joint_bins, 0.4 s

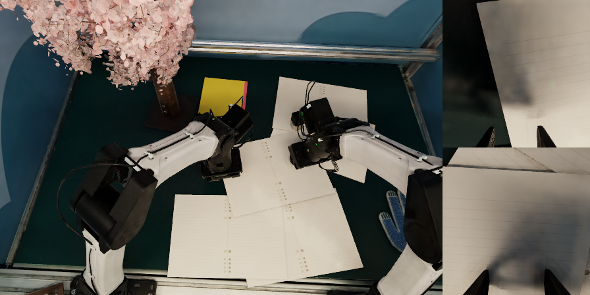R joints 20 111 72 -37 0 1, 379 -165 21, 24 9 -97, 34 -94 0, 52. L joints -36 117 84 -52 8 -47, 308 53 31, 0 -14 -99, 16 -98 14, 39. Camera 5 54 781, 46 2 -89, 5 -100 1

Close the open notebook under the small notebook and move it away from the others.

128 128 128 128 128 128 144 126 135 120 138 128 128 109
